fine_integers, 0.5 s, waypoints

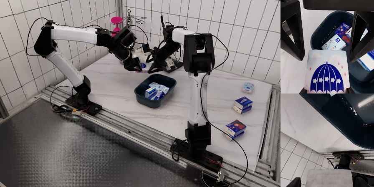R 271 69 175, -18 64 -75, -74 -59 -32, 67. L 233 107 182, 60 -32 -73, -72 -62 -31, 43. Camera -589 -391 718, 69 41 -59, 52 -86 1
27081,6868,17505,-23204,9630,5949,6732,23309,10747,18178,25783,-13625,11529,4323

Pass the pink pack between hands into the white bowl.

28337,3751,20389,-24298,6793,4822,6838,25313,12457,17878,26388,-12572,11364,3258
